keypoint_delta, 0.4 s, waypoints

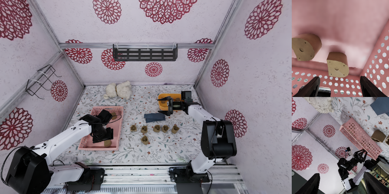R 93 606 428, -95 25 18, 5 70 -71, 72. L -260 722 245, 1 100 0, 98 -1 22, 66. Camera 799, 0 77 64, 100 0 0

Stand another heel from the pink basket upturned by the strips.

R500500500500497503500503497 L497503495501502499492499498
